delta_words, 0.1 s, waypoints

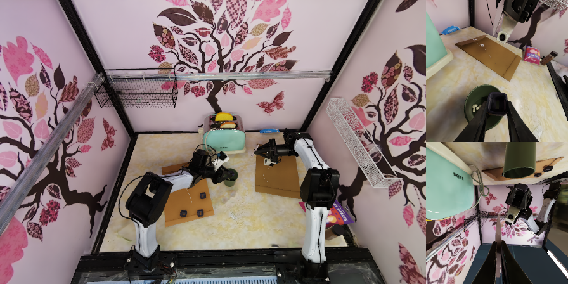R 212 693 533, -98 17 6, -7 -1 -100, 9. L 74 787 467, 89 42 19, 33 -29 -90, 30. Camera 907, 0 76 65, 100 0 0

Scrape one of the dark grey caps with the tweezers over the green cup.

R left 2 down 2 ccw 1 close 9 L left 2 up 10 away 7 tipaway 2 ccw 2 tipright 1 close 10
